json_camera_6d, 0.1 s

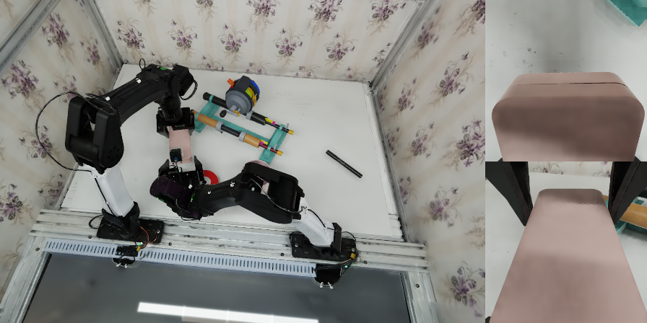R -204 -1 870, -18 -70 70, 98 -13 11, 83. L -218 -97 890, -2 50 86, 99 -13 10, 70. Camera 839, 2 -50 -87
{"right": {"position": [-0.204, -0.001, 0.870], "rotation": [-0.014, -0.705, -0.709, 0.984, -0.134, 0.114], "gripper": 0.083}, "left": {"position": [-0.218, -0.097, 0.890], "rotation": [-0.161, -0.854, 0.494, 0.987, -0.131, 0.095], "gripper": 0.070}}

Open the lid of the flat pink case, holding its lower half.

{"right": {"position": [-0.204, -0.001, 0.870], "rotation": [-0.014, -0.705, -0.709, 0.984, -0.134, 0.114], "gripper": 0.062}, "left": {"position": [-0.218, -0.097, 0.890], "rotation": [-0.161, -0.854, 0.494, 0.987, -0.131, 0.095], "gripper": 0.064}}
